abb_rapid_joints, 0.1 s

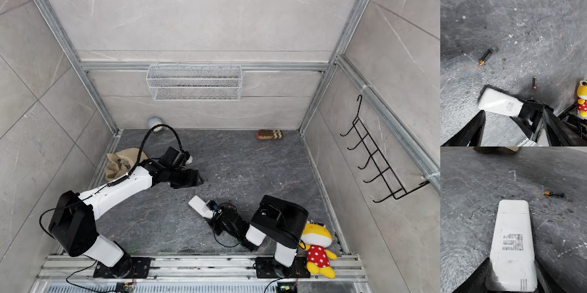R joints 56 102 13 59 6 4, 205 -22 18, 56 67 -49, 77 -64 0, 53. L joints -34 90 68 -37 15 -34, 296 46 144, 24 -49 -84, -14 -87 47, 73. Camera -127 -60 893, 64 -1 -77, 0 -100 1
T_ROB_R: MoveAbsJ [56.4,102.0,12.8,59.2,5.6,3.5], vmax, fine, tool0;
T_ROB_R: g_MoveTo 53.2;
T_ROB_L: MoveAbsJ [-34.3,90.3,67.6,-37.0,15.4,-33.9], vmax, fine, tool0;
T_ROB_L: g_MoveTo 72.7;

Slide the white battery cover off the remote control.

T_ROB_R: MoveAbsJ [56.5,103.0,11.4,58.5,5.9,3.3], vmax, fine, tool0;
T_ROB_R: g_MoveTo 40.9;
T_ROB_L: MoveAbsJ [-37.2,98.7,74.2,-49.6,9.1,-58.2], vmax, fine, tool0;
T_ROB_L: g_MoveTo 71.7;
